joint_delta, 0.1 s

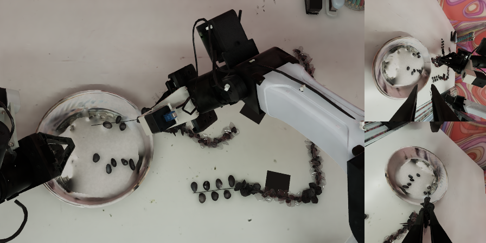R joints 29 103 68 -31 -43 -89, 295 -19 99, -6 73 -68, 82 42 39, 10. L joints -35 50 36 -27 8 -56, 220 125 154, 54 -53 -66, 10 -73 67, 23. Camera 1 2 853, 34 -8 -94, -4 -100 7

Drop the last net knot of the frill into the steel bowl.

R496507514486499496490 L500500500499501501501
